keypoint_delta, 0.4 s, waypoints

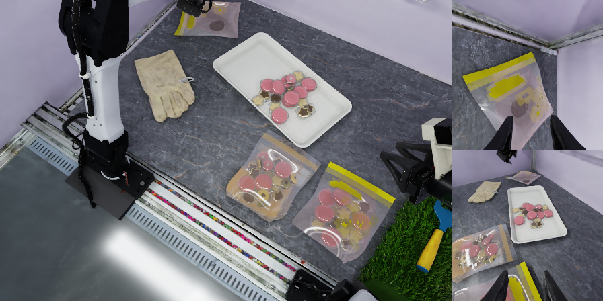R 324 496 232, -45 43 78, 87 2 49, 38. L -90 571 758, -14 69 71, 40 -62 68, 40. Camera 712, 1 90 43, 100 -1 0

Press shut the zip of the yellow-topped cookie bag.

R500500500496500498504500502 L496488495494495505494501497
